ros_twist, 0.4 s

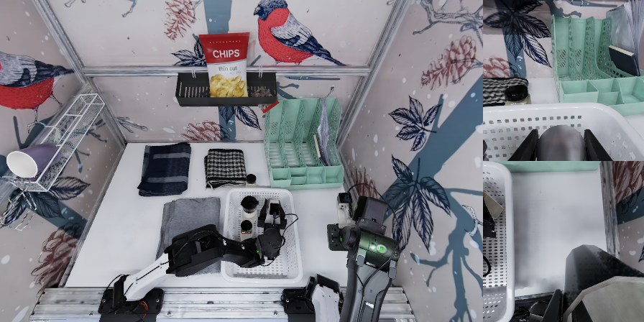R 139 -354 241, 46 -15 -88, -7 -99 14, 8. L 309 -181 117, 99 -10 2, -10 -99 1, 42. Camera -121 -63 896, 63 0 -77, 0 -100 0

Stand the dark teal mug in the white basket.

right_twist: {linear: {x: 0.000, y: 0.000, z: 0.000}, angular: {x: 0.00, y: 0.00, z: 0.00}}
right_gripper: {position: 0.001}
left_twist: {linear: {x: 0.000, y: -0.001, z: 0.001}, angular: {x: 0.00, y: 0.01, z: -0.01}}
left_gripper: {position: 0.035}
